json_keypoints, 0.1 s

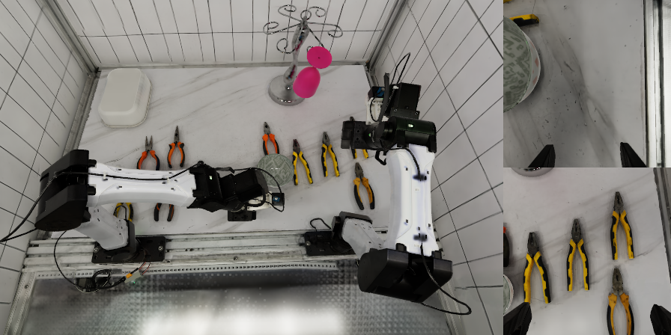R 230 -346 226, 55 -5 -83, -9 -100 0, 93. L 98 -50 97, 22 -39 -89, -97 3 -25, 48. Camera -183 -34 845, 47 -2 -88, -4 -100 1
{"right": {"points": [163.2, -339.9, 325.8, 234.8, -290.0, 225.9, 224.2, -402.5, 226.0]}, "left": {"points": [71.4, -3.3, 203.9, 65.1, -48.9, 88.1, 130.8, -50.9, 105.1]}}

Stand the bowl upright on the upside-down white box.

{"right": {"points": [163.3, -339.9, 325.7, 234.9, -289.9, 225.8, 224.3, -402.6, 226.0]}, "left": {"points": [76.0, -7.3, 205.2, 69.9, -53.4, 89.5, 135.3, -55.4, 106.7]}}
